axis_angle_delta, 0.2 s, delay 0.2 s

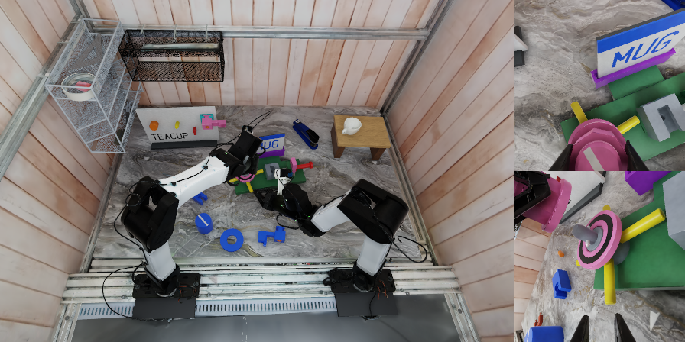R 291 12 66, 62 69 -38, 23 -62 -75, 22. L 384 57 138, 64 -14 -76, -21 -98 0, 40. Camera -180 50 950, 54 -3 -84, -3 -100 2

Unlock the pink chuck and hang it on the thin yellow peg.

right position: -0.4 -0.4 -0.8; rotation: -0.80 0.55 0.24 1.2; gripper: 2.1
left position: 4.5 7.8 3.5; rotation: -0.48 -0.42 0.77 36.2; gripper: 0.0
